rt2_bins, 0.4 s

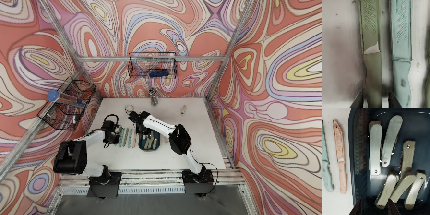R 277 64 114, 13 10 -99, 3 -99 -10, 30. L 258 295 17, 20 -2 -98, -7 -100 0, 29. Camera -120 -68 896, 64 0 -77, -1 -100 -1

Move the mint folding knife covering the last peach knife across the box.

0 127 133 91 132 137 133 169 127 128 165 128 132 131 178
